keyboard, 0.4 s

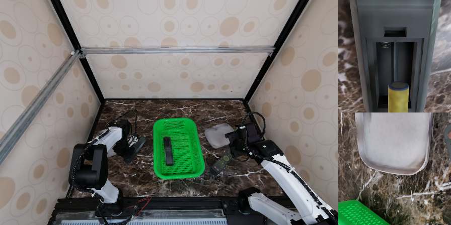R 315 690 386, -4 81 58, 30 57 -77, 72. L -237 825 369, -5 100 -9, 88 0 -47, 9. Camera 881, 1 76 65, 100 -1 0

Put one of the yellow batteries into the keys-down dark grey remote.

L> x9
